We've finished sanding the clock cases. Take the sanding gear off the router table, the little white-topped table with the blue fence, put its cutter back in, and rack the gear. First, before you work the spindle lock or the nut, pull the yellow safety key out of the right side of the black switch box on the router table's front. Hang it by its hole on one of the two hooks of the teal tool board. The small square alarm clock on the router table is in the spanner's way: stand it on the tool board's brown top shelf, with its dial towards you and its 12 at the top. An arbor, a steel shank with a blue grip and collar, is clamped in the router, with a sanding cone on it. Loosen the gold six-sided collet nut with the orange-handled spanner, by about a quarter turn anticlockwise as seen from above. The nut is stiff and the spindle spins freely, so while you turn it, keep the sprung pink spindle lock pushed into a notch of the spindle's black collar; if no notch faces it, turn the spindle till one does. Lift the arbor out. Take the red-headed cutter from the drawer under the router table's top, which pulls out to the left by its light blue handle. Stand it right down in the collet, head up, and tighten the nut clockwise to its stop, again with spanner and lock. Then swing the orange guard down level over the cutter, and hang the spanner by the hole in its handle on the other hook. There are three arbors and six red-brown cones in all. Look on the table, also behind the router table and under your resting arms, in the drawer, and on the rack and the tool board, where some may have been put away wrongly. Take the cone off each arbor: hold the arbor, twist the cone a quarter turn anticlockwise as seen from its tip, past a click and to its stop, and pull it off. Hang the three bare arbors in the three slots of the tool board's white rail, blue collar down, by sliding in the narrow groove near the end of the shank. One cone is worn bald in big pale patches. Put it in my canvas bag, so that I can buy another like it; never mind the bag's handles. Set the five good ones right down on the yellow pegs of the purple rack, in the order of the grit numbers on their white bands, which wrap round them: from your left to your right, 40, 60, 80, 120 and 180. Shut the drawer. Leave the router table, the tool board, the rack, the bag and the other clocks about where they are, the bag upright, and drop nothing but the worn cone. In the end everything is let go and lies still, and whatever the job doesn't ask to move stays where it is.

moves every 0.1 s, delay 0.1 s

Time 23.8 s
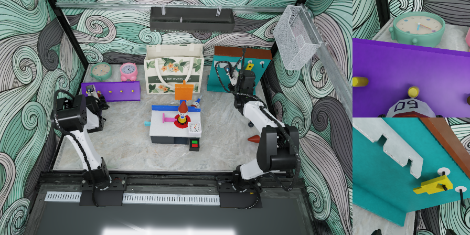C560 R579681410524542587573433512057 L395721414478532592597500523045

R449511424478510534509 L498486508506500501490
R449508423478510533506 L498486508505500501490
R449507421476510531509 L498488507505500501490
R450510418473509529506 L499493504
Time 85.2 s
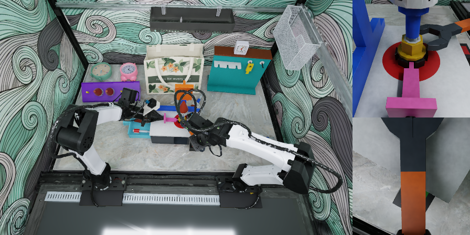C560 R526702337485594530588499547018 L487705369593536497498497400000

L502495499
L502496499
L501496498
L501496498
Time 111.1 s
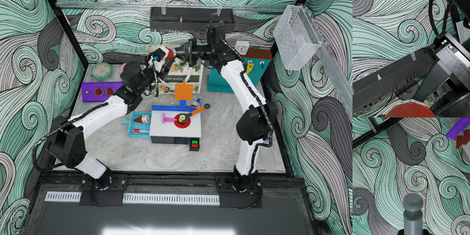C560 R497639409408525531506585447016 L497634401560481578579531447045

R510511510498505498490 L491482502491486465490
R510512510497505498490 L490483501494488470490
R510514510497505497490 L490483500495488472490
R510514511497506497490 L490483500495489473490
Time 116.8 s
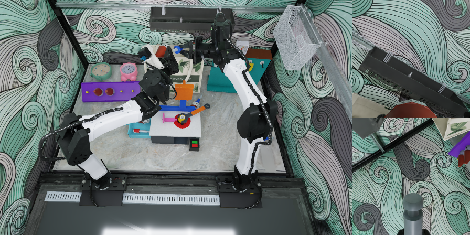C560 R504642417413528541502584446016 L491628398503480598583446487045

R500510506 L501485498504502497490
R500503503 L501491498503502498490
L501497499
hold
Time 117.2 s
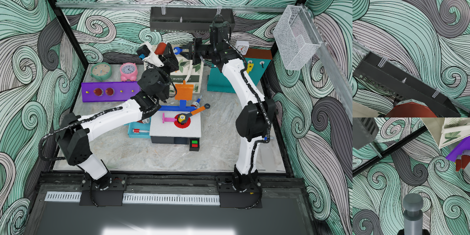C560 R504645419415530542502583445016 L491624397504477597581444484045

hold
hold
hold
hold
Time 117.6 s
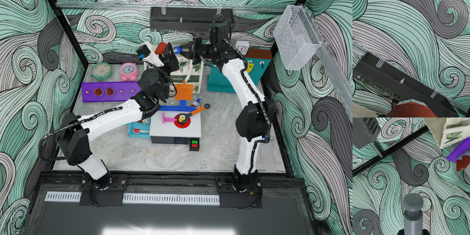C560 R504644419415530543502584446016 L492623397504476597581444483045

hold
R499502499
R508500496507498499490 L487516501494497497490
R516499494514496497490 L475530502489494495490
R526510494524495493490 L459551506483490491490
R534511495534495490490 L445561509480486487490
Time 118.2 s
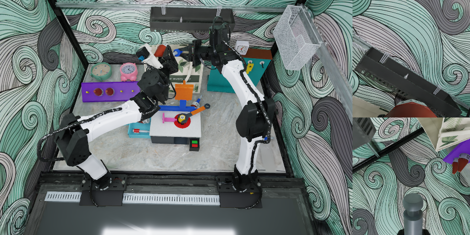C560 R505649419415531542506586449016 L490628398503481598581443486045

R541512495545495486490 L437567511480482484490
R542512497552495484490 L436570510480481483490
R544515497556496480490 L436572508481479483490
R545517498559497477490 L436572506482478483490
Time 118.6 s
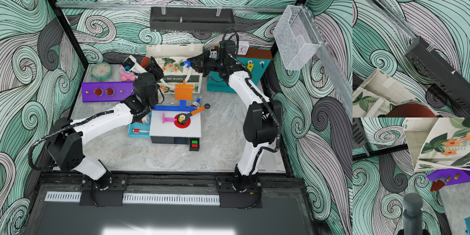C560 R517663419417529548520595477016 L472647401487500599573432509045

R547517499560501473490 L437576505483476484490
R549517501560504471490 L437580505484474485490
R548521502558505469490 L437579503485472485490
R549526503555507467490 L437580502486471486490
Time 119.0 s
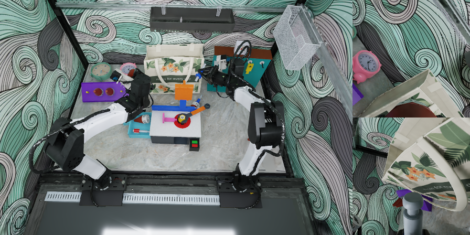C560 R532679419424523560543588520016 L454668404468519593556425535045

R548525503553508464490 L441576504488471485490
R547530503550510463490 L444570505490471483490
R544527503546511463490 L448568506492471483490
R541521504544512464490 L452566508494471482490
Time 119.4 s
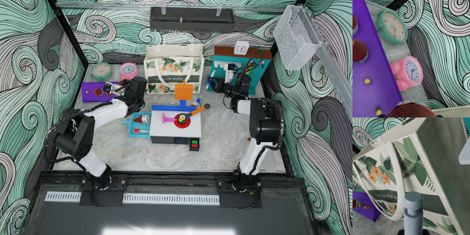C560 R546693421434515574568554550016 L437691407450537578532424557045

R532507509539511468490 L465555510498475485490
R525497513536511472490 L474546511500479488490
R515493517525510481490 L487534514501487493490
R510494521515511488490 L493526517502493497490
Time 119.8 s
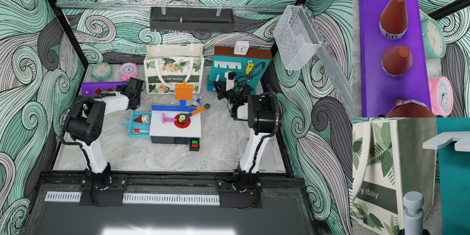C560 R555701424444507583583513555016 L426709412440549564506424564045

R507490521509510494490 L495522515501495500490
R504488519507509497490 L495521513501496501490
R503493511504506499490 L494513508501496502490
R504498505502505500490 L494506504501496502490
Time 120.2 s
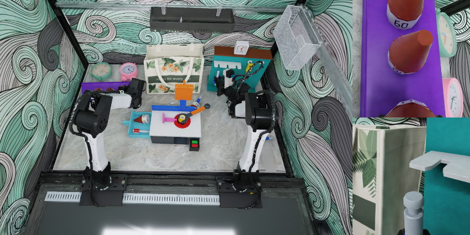C560 R556698431451502587587501549016 L426717416440551562503424565045

R504500501501503501490 L493500501501496502490
R503499499 L493499500501496502490
R502499499 L493501499500496503490
R502499499 L493501498500496503490
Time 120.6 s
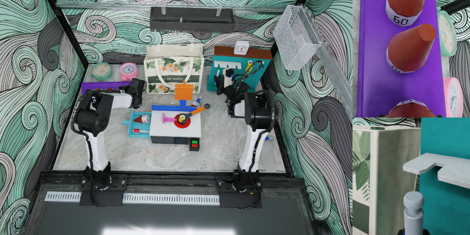C560 R556698432453502588588500547016 L427717418440550563502423564045

R502499499 L493501498500497503490
R501501498 L493501497500497503490
R501502498 L494500497500497503490
R501503498 L496500497
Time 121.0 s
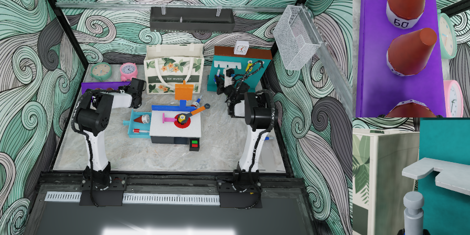C560 R557697432454500589589499546016 L426717418439549562502423564045

R501504498 L498501498
R501504498
R501503499
hold
